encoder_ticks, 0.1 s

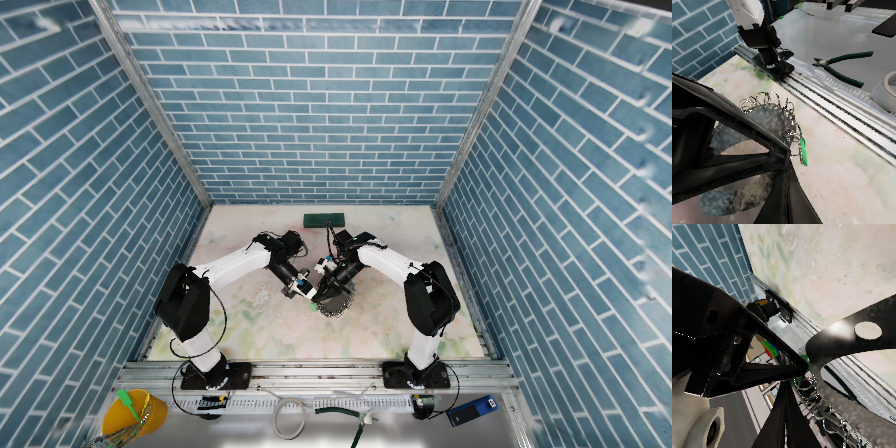R joints 34 102 77 -66 -63 20, 180 -3 177, -51 73 -45, -7 -56 -82, 1. L joints -34 102 75 -63 54 102, 185 13 154, -45 -67 -59, -73 66 -18, 1. Camera -131 -50 894, 65 -1 -76, -1 -100 1
2434,3214,2920,1294,1337,2275,1,1659,3203,2903,1332,2661,3206,1

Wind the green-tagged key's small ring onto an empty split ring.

2434,3214,2920,1293,1336,2275,0,1659,3203,2903,1332,2661,3206,0
